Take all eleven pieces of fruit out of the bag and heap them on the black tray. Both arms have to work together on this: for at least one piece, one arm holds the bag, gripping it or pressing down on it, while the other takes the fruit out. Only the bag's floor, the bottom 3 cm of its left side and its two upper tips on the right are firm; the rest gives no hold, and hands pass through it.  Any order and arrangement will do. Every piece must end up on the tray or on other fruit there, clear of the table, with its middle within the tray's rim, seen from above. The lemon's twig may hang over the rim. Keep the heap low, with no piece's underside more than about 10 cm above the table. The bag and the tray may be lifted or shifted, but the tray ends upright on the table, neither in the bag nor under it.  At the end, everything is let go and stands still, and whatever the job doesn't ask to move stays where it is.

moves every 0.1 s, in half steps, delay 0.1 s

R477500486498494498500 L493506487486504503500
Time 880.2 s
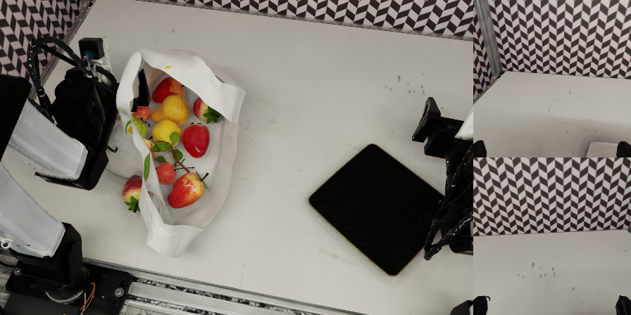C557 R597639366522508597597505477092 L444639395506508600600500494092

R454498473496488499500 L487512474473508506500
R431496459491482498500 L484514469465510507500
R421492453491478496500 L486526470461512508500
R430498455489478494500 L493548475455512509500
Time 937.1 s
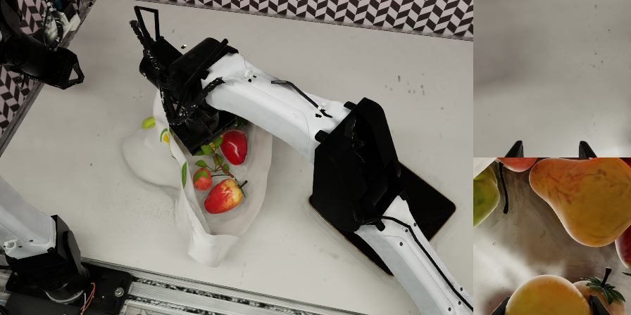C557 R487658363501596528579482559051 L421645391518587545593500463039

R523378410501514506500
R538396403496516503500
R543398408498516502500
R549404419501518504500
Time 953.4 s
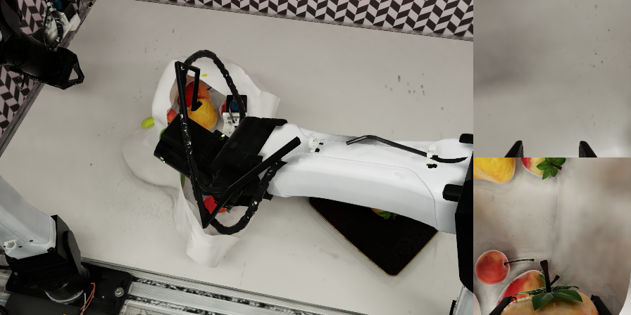C557 R503648339507581558600495495054 L421645391518587545593500463039

R585472456505518497500
R599476445503518495500
R579472458505514497500
R580474461504512499500
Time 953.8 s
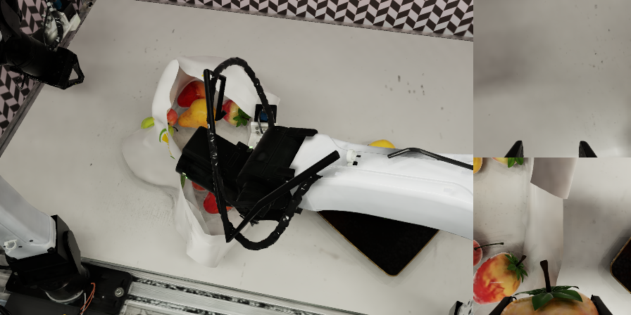C557 R513646333511582556599495488054 L421645391518587545593500463039

R586484462502510500500
R601490455500510498500
R581488465500508498500
R580494474498508500500
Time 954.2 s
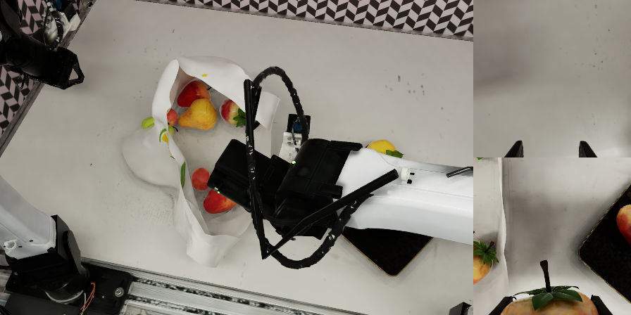C557 R523644327512582555599496485054 L421645391518587545593500463039

R588508480494508501500
R604518479492508502500
R580508484496504501500
R572510492496500501500
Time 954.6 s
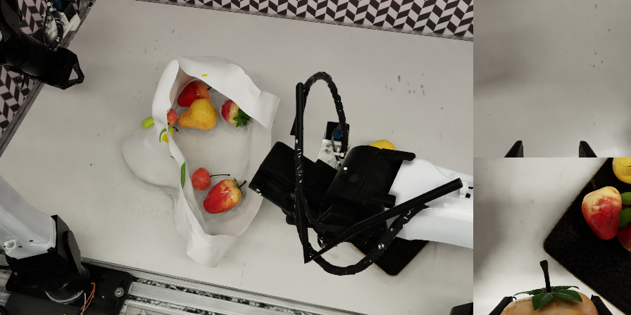C557 R536646324513585551598497480054 L421645391518587545593500463039

R569518500496498501500
R576526501
R566520501498496500500
R538510498500492500500
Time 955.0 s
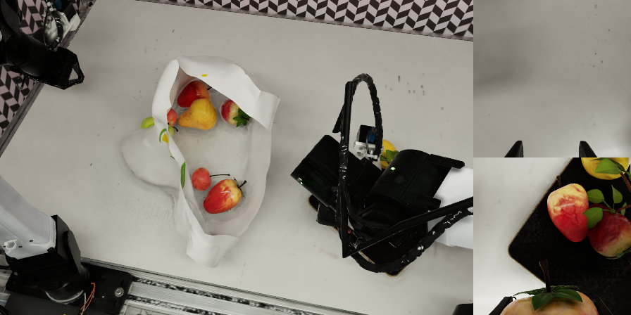C557 R546649324513587548597498478054 L421645391518587545593500463039

R531508500502494500500
R529508500502494498500
R533510500
R533508500
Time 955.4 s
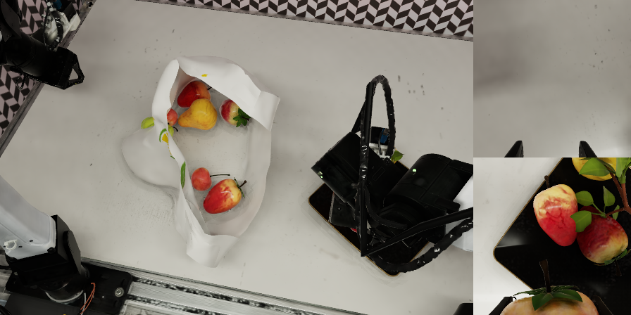C557 R550651325511587547598499480054 L421645391518587545593500463039

R528506498
R526506499
R526506499
R526506499
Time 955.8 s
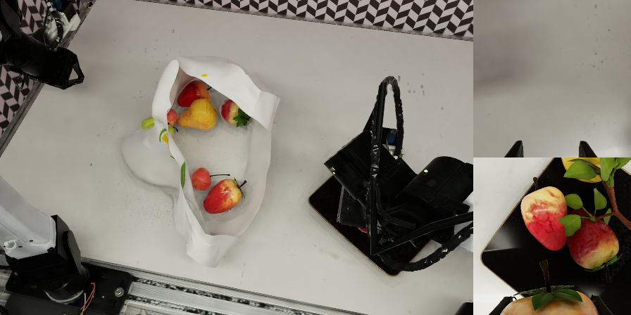C557 R553653325511588547598499480054 L421645391518587545593500463039

R522504498
R516502497
R511500496
R511500494
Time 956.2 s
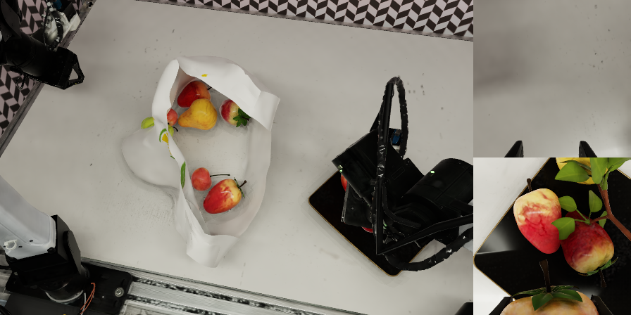C557 R555653326510588547598499481054 L421645391518587545593500463039

R513500493
R513500493
R511498496
R510498498
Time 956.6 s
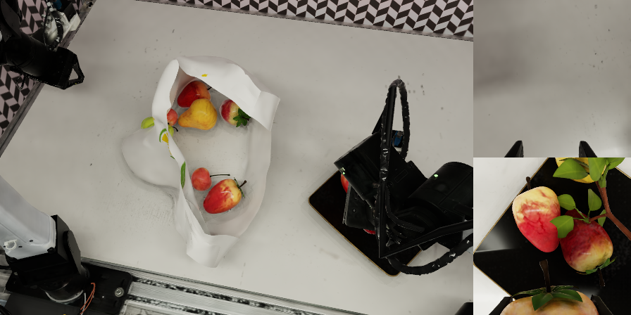C557 R555653325510587548598499481054 L421645391518587545593500463039

R508500498
R508500500
R506500501
R504500501
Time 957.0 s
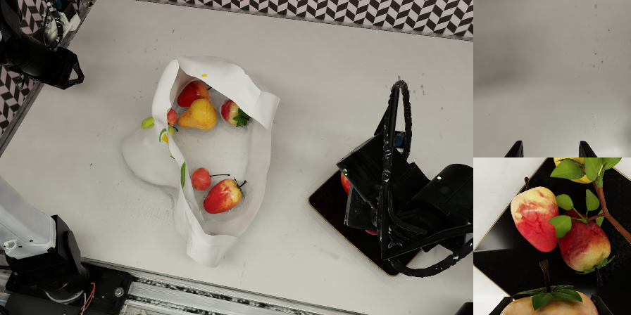C557 R556653325510587548598499481054 L421645391518587545593500463039

hold
hold
hold
hold
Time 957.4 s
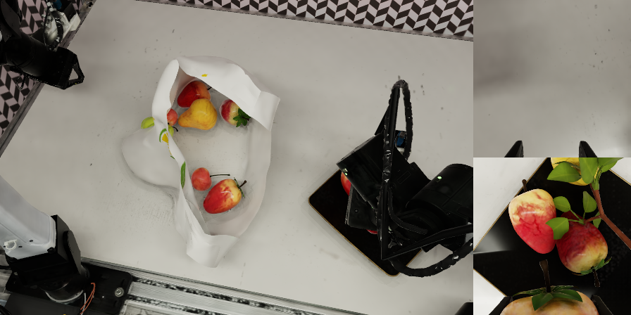C557 R556653325511587549598499481054 L421645391518587545593500463039

R498504500499510506500
R496508503500518510500
R495512505501526516500
R493516507502530518500
R491532508503524516500
R491548508502516512500
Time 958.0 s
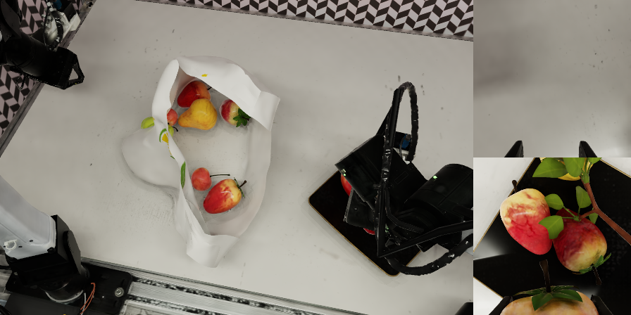C557 R557655325512587548596503471054 L421645391518587545593500463039

R491562506502508508500
R488562511504506507500
R484552513506504509500
R483540518508504511500
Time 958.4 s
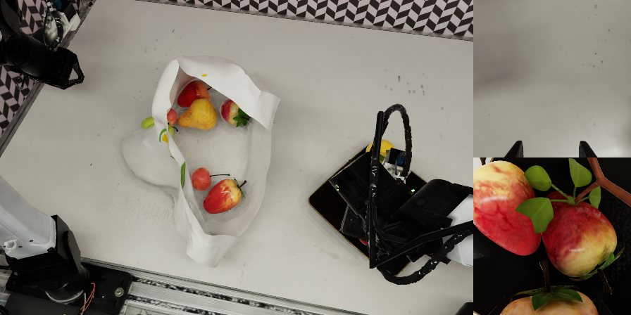C557 R558665324514588545595502467054 L421645391518587545593500463039

R483526518508502511500
R483516516508502511500
R486508513506502509514
R488506511504502507512
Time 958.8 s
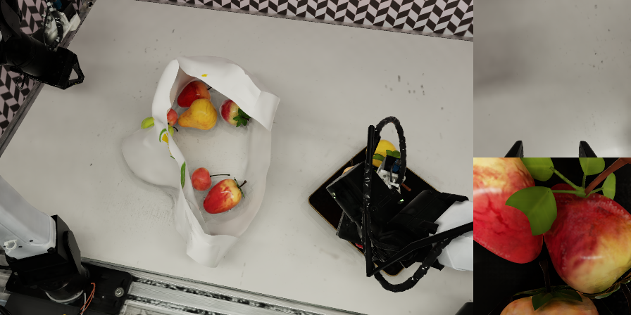C557 R557670325513587547594504467056 L421645391518587545593500463039

R489504506501502506508
R491504504
R493502504
R493502504
